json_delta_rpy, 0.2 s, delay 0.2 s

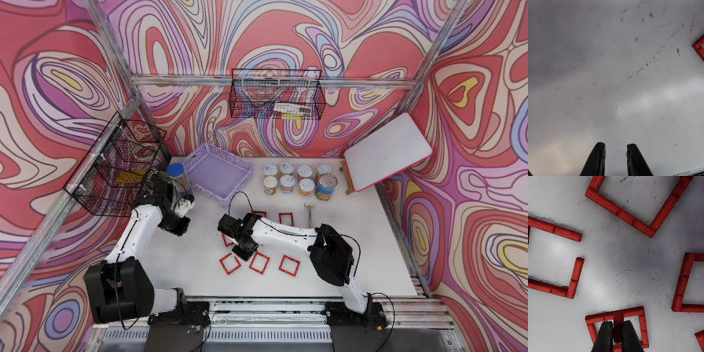R 202 77 63, 10 7 -99, 81 -58 4, 6. L 261 325 122, 15 -6 -99, -36 -93 0, 19. Camera -101 17 896, 63 0 -78, 0 -100 1

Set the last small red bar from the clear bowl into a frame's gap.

{"right": {"position": {"x": 0.1, "y": 12.4, "z": -7.5}, "rotation": {"roll": 0.3, "pitch": -0.2, "yaw": -2.7}, "grip": 0.00}}
